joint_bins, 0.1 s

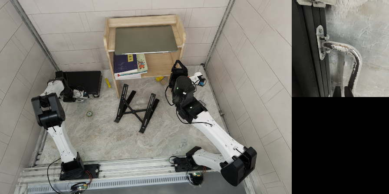R joints 30 60 59 3 37 91, 350 -219 413, 99 -13 3, -3 -2 100, 52. L joints 13 124 97 -48 3 105, 461 402 44, 24 0 -97, -97 5 -24, 4. Camera -182 -38 956, 56 -4 -83, -7 -100 0

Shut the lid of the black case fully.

128 128 128 128 128 128 141 128 128 128 129 127 128 9
